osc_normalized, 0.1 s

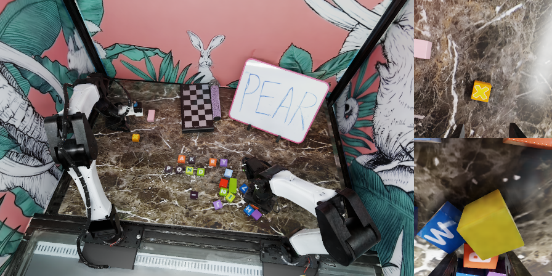R 158 -192 21, -1 0 -100, -43 -90 0, 45. L 398 345 109, 8 -33 -94, -97 -26 1, 40. Camera -140 -20 920, 54 4 -84, 10 -100 2

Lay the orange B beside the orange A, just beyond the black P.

[0.002, -0.003, 0.000, 0.000, 0.000, 0.000, 0.01, 0.000, 0.000, 0.000, 0.000, 0.000, 0.000, 0.13]
